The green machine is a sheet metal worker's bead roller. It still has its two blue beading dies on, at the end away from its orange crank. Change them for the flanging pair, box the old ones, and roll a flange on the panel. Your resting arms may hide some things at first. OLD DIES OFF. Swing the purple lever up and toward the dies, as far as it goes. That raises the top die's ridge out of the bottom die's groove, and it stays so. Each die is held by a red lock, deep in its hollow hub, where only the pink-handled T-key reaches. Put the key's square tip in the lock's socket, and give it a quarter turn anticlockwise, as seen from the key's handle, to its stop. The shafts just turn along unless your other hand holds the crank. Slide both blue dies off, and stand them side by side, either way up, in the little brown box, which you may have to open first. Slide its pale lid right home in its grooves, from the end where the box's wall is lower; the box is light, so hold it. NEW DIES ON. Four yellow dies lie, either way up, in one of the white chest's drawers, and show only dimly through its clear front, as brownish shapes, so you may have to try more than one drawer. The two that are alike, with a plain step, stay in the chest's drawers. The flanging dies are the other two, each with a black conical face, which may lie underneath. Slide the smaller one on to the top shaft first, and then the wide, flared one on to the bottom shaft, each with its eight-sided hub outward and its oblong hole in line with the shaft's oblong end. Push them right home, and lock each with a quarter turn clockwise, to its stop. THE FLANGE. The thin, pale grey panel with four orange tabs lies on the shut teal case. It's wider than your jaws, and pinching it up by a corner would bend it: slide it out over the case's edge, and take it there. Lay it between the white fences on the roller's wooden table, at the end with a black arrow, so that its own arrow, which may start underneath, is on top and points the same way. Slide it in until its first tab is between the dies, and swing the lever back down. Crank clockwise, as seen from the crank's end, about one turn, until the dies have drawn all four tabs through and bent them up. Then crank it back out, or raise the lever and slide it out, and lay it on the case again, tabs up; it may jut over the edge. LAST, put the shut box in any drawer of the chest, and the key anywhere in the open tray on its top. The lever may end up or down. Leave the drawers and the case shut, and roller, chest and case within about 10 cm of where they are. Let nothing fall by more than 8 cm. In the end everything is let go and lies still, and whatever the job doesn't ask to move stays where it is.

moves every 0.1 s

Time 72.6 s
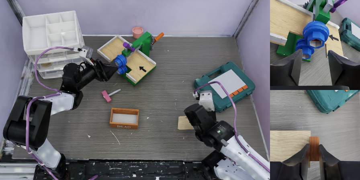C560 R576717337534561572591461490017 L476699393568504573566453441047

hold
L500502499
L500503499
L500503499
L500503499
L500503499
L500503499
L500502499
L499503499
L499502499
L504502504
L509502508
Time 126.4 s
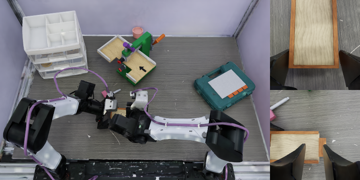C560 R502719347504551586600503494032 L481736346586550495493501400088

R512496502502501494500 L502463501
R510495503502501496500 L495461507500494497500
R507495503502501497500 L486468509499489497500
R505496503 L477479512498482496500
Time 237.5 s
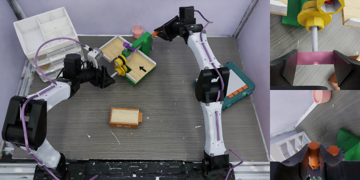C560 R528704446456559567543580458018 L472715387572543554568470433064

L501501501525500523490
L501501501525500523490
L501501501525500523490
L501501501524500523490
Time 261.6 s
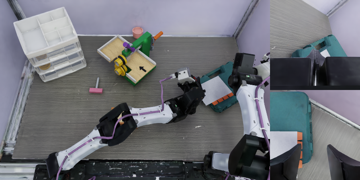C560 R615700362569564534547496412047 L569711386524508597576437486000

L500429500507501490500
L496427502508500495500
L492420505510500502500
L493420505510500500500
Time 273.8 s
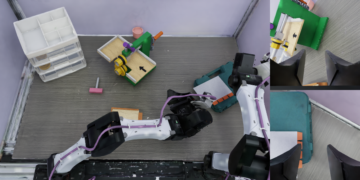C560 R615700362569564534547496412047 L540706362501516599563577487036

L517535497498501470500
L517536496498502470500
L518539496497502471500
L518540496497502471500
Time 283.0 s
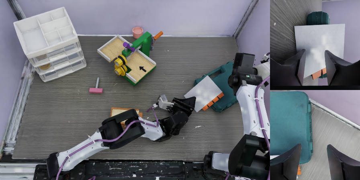C560 R615700362569564534547496412047 L566737370536513592519402507035

L502450491504501487500
L506455492504501487500
L509459493504501486500
L509462494504501487500
L509464494504501487500
L509464494504501487500
L510467494504501487500
L510470494504501488500
L510473494504501488500
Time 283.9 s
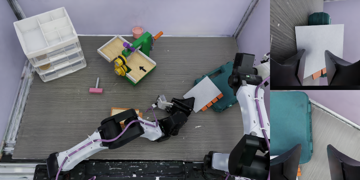C560 R615700362569564534547496412047 L565737370536514592520402507035

L510474494503501488500
L510474494503501489500
L509474494503501489500
L509474494503501489500
L509474494503501489500
L509474494503501489500
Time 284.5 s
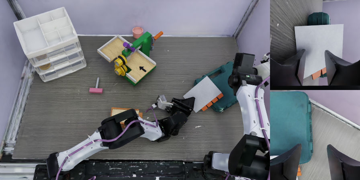C560 R615700362569564534547496412047 L565737370536513592519402507035

L509475494503501490500
L508476496503500490500
L507476497503500491500
L506477497502500491500
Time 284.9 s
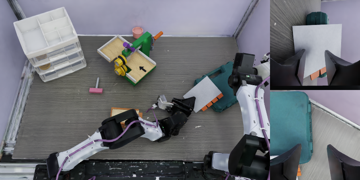C560 R615700362569564534547496412047 L566736370537512592517402506035

L505479497502500492500
L503482498501500494500
L502485500501500495500
L500488502501500497500
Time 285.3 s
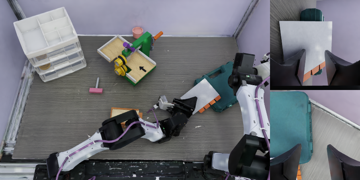C560 R615700362569564534547496412047 L567734369538509592512401505035

L500490502
L500492502
L500493501
L500493501
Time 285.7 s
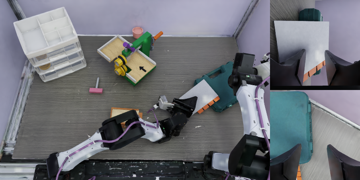C560 R615700362569564534547496412047 L568733369538508592511401504035

L500494501
L500494501
L500494501
L500495501
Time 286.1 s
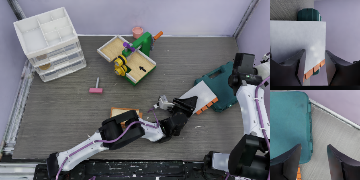C560 R615700362569564534547496412047 L568732369538508592511401504035

L500497501
hold
L499503500
L499503500
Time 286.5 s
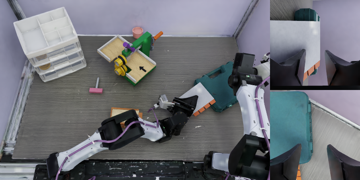C560 R615700362569564534547496412047 L568731369538507592510401504035

L499503500
L500503499
L500503499
L499503500
L499503500
L499503500
L500503499
R498501503501494502500 L498496499
R496503505501488504500 L497489499500500500500
R493504508502481507500 L493482496
R491504509503477509500 L488477493
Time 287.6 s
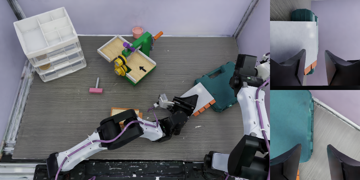C560 R615701362564566539554497416047 L567727369538507592510401504035

R488501513504473511500 L480479489500501504500
R485501515505471511500 L474484486500503508500
R483502517505469512500 L481495487502506515500
R481503516505468512500 L491504490504509520500
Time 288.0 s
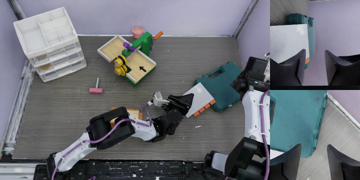C560 R613703364547571552571505430047 L560720366539508592516401502035

R481501516505468512500 L500512493506511524500
R480501517505468512500 L501522493506513528500
R480501517505468512500 L499524494507514530500
R480501518506468512500 L498521496508514529500
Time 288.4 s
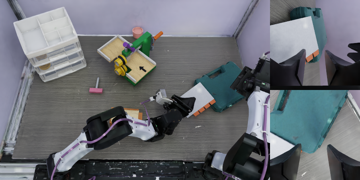C560 R610705367524575562585514449047 L561722363547513587538408493035

R481497518507468512500 L496516498508514528500
R481493519508468511500 L495515498509514527500
R481491518508468511500 L493516497509515527500
R480493516507467512500 L493517496509516527500
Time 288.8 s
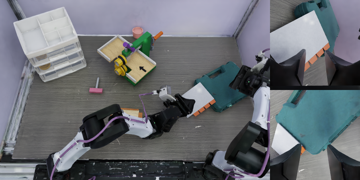C560 R608707371501574567593524472047 L561724362555518582556420479035

R479495512507468513500 L492518496510516527521
R479495510506468514500 L491517496510516526521
R477495509506468514500 L490516496511517526515
R477493509506468514500 L489515496511517525500
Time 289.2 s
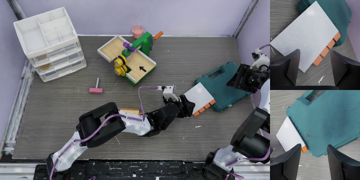C560 R606708374477572566594533497047 L559727361562524575569438463056

R477493507507469515500 L489514496511518524500
R477493505506470515500 L488513496511518523500
R478493503506471516500 L488513495512519523500
R477492502506473516500 L487513495512519522500
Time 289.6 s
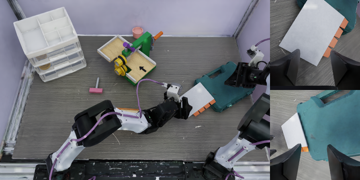C560 R604709378455568558589541522047 L557728359568530567572458445056

R480491499505480514500 L487512495512519522500
R482489495504487511500 L486512495512520521500
R484487494504493509500 L486511495513520520500
R487486497504496508500 L486511494513521519500
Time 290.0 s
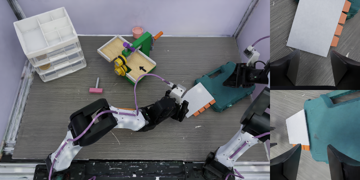C560 R602710377445565552584545532047 L554730358573536558566479428056

R489486499504497508500 L487513494513521519500
R490486499504498508500 L488515494512521518500
R491487500503499507500 L491520497508516514500
R494490500503499506500 L494524499504511511500
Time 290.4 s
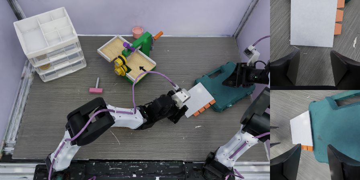C560 R600708377441562553581547535047 L552732356577541549554497416056

R496493501502500504500 L497525500501507508500
R498495501 L498524501499504506500
R499498501 L499525502498503504500
L500527503498501504500
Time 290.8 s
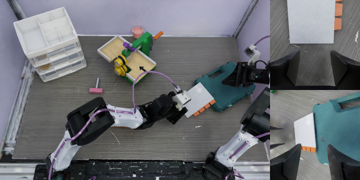C560 R599707377439559553579549536047 L552733356577544546551501414056

L501528504497501504500
L502528505497500503500
L503525505497500502500
L502522505
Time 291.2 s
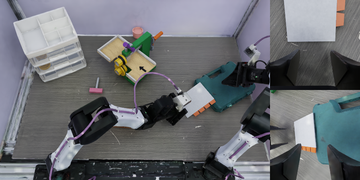C560 R599707377439559553579549536047 L552737356576546545550501414056

L502519505
L502516505
L502514505
L502514505
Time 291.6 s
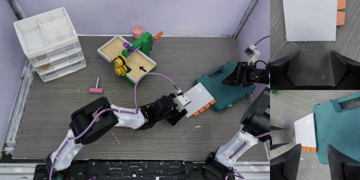C560 R599707377439559553579550536047 L552738356576546545550501413056

L501514505
L501513504
L500507502
L503499501
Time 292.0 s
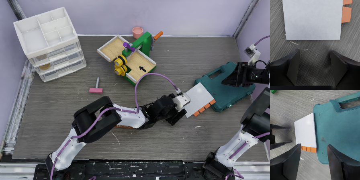C560 R599707377439559553579550535047 L552742357576548544550501414056

L502499500
L502499500
hold
hold
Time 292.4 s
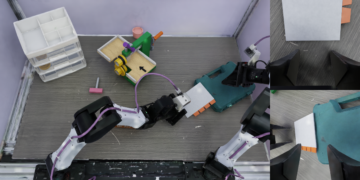C560 R599707377439559553579550535047 L552742357576548544550500413056

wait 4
L501501500
L501503500
L502505501500500501500
L502506501
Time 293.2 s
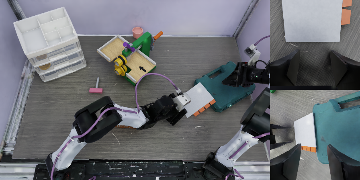C560 R599707377440559553580549535047 L553742358576547544550500414056

L501506500
L499506499
L502506501
L507506504500500501500
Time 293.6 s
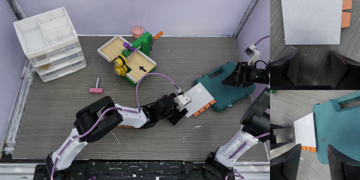C560 R599707377440559553580549535047 L554742358577546545550500414056

L511506506501500500500
L511506507
L510506507501500500500
L510506507
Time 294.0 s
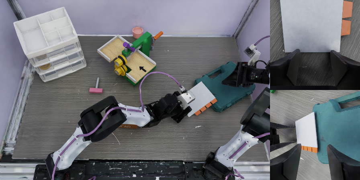C560 R599707377440559553580549535047 L559742361578543545550500414056

L510507507501500501500
L510507507501500501500
L510509507500500501500
L509510507500500501500
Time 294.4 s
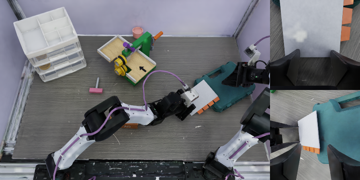C560 R599707377440559553580549535047 L564740364580539546550499414056

L509511507500500501500
L508512507500500501500
L508513507
L508514507500500502500
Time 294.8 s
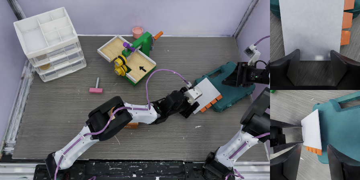C560 R599707377440559553580549535047 L569739367581535547550499414056

L503516504499500503500
L501517503499500503500
L500518503499500504500
L502518504499500504500
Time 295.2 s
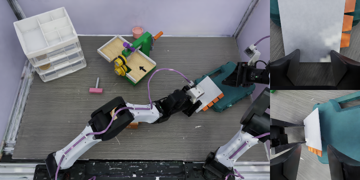C560 R599707377440559553580549535047 L572738368582532548550499414056

L499519502498500504500
L498521502498500505500
L498522502498500505500
L500522503498500504500
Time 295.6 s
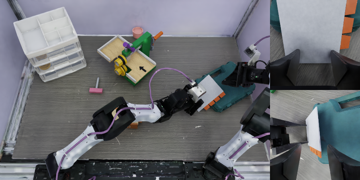C560 R599707377440559553580549535047 L575737370583530548550499414056

L499522502498500505500
L496524501498500506500
L494524500497500506500
L492525499497500507500
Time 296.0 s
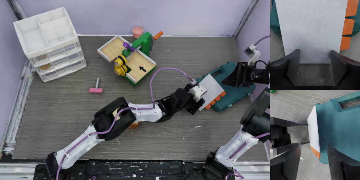C560 R599707377440559553580549535047 L576737370583528548550499414056

L491525498497500507500
L492525498497500507500
L491526498497500507500
L492525498497500507500
L492525498497500507500
L492524498497500506500
L492524498497500506500
L492523498497499506500
L492523498497499507500
L492523498497499507500
L492523498497499507500
L492523498497499507500
L492523498497500507500
L492523498497499507500
L492523498497499507500
L500500500500500500500
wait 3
R500504502499499502505
R500508504498498504505
R500512507496497506500
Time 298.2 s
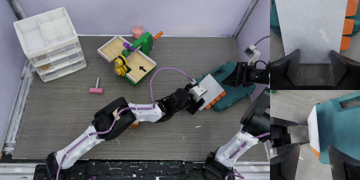C560 R599708377439559553579550535052 L576737370583528548550499414056

R500515509495496508500
R497515510495496509500
R494513508496496509500
R488510506498496509500
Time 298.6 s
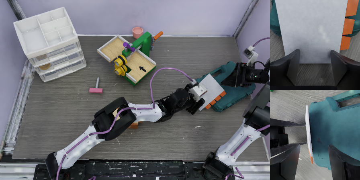C560 R600713379435559549576556534052 L576737370583528548550499414056

R485509507499496508500
R481509508499496507500
R480511508499496507500
R484511506498498506500
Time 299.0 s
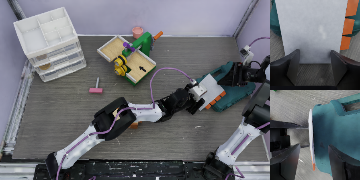C560 R597714381432557546573558536052 L576737370583528548550499414056

R485513505497499507500
R487512505497499507500
R486512506498499507500
R488511505498499506500
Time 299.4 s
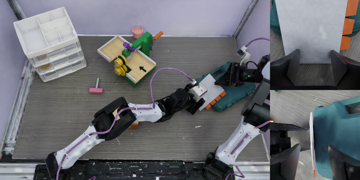C560 R594716382431556546572559536052 L576737370583528548550499414056

R488510504498499506500
R488510505498499506500
R487511505497499506500
R486512504497499506500
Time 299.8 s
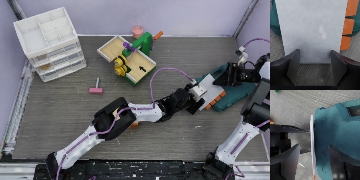C560 R593718382430555545571560537052 L576737370583528548550499414056

R488510503497499506500
R491508502497499506500
R493506502498499505500
R494506502498499505500
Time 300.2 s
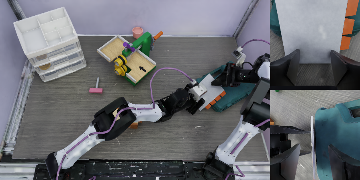C560 R592719382429555544570561536052 L576737370583528548550499414056

R494505502498499505500
R494505502498499505500
R495504502499499504500
R496501503
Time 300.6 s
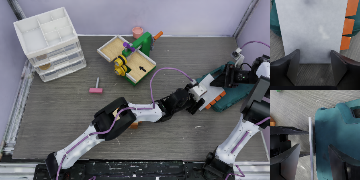C560 R590721383427553543568564535052 L576737370583528548550499414056

R498497503
R500497502
R501497502
R502498501
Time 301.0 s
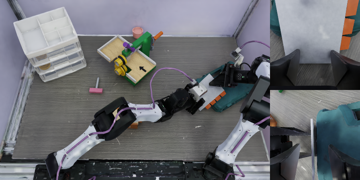C560 R590720383426552543567565536052 L576737370583528548550499414056

R502498501
hold
hold
hold
R500499499500501499484
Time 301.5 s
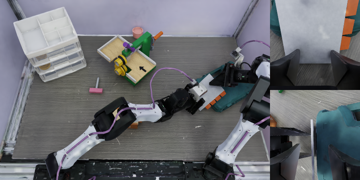C560 R590720383426552543567565536050 L576737370583528548550499414056

R500498499500501499484
R500498499500500499472
R499499498499500499483
R499499498500500499488
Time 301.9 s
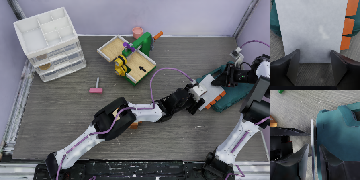C560 R590720383426552543567565536021 L576737370583528548550499414056

hold
hold
R499499499
R499499498500500499480
R499499498500500499480
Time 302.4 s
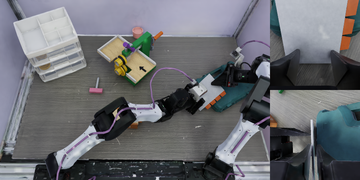C560 R590720383426552543567565536007 L576737370583528548550499414056

R499499498500500499489
R500501498
R500502498 L501497499
R500502498 L501497499
